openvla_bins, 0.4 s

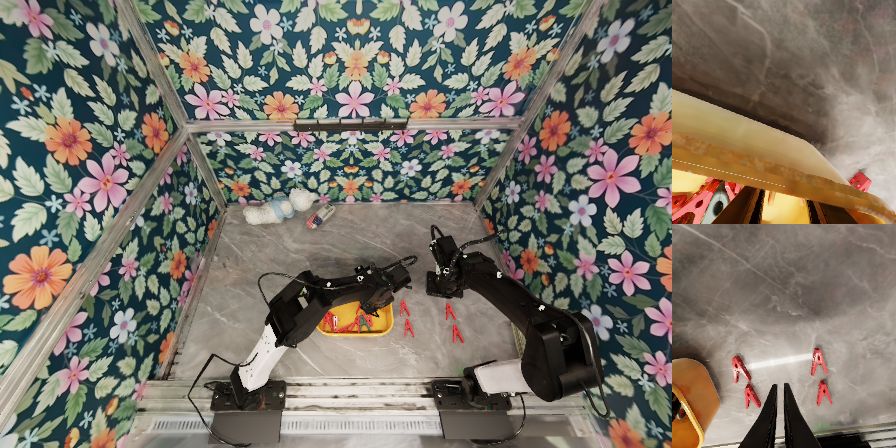R 319 215 857, 5 48 88, 98 14 -13, 7. L 128 269 921, 4 43 90, 90 -41 15, 32. Camera 904, -1 -63 -77

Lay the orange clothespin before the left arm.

128 128 128 128 128 128 17 129 123 120 131 131 126 35
